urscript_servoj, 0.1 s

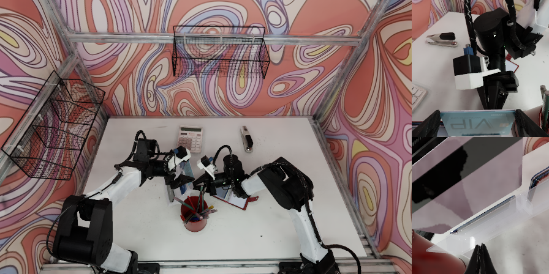R joints 36 131 61 51 -62 14, 300 98 69, -16 98 -15, 86 6 -51, 0. L joints -10 87 51 -15 52 45, 324 111 160, 24 -85 -47, -96 -27 -1, 85. Camera -115 59 891, 63 -2 -77, -1 -100 1
servoj([0.6344, 2.2944, 1.0703, 0.8919, -1.0818, 0.2451]) # right
rq_move(255) # right
servoj([-0.1730, 1.5202, 0.8919, -0.2678, 0.9145, 0.7929]) # left
rq_move(23) # left

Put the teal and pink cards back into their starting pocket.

servoj([-0.1760, 1.5228, 0.8790, -0.2541, 0.9284, 0.7944]) # left
rq_move(35) # left
